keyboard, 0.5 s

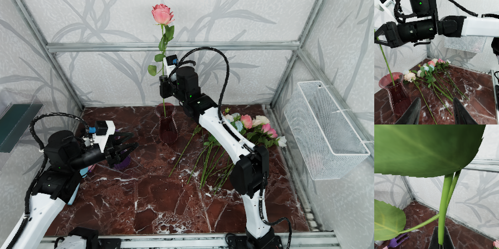R -101 500 638, -60 16 79, 80 15 58, 3. L -179 529 364, 87 9 49, 49 -1 -87, 42. Camera 882, 0 78 63, 100 0 0

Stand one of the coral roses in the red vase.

R> a16 f53 w17 k5 l5 x3
